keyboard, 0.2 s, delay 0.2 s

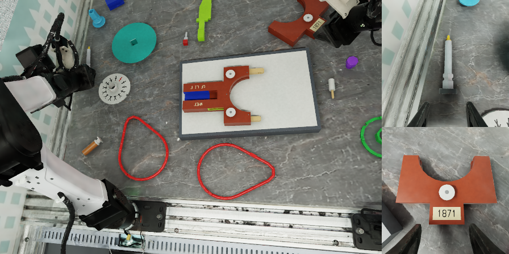R 219 669 479, -46 76 46, 69 -1 72, 62. L -458 683 418, -8 78 63, 99 0 13, 43. Camera 712, -19 93 32, 98 20 0

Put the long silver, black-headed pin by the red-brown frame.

L> f4 w3 x1
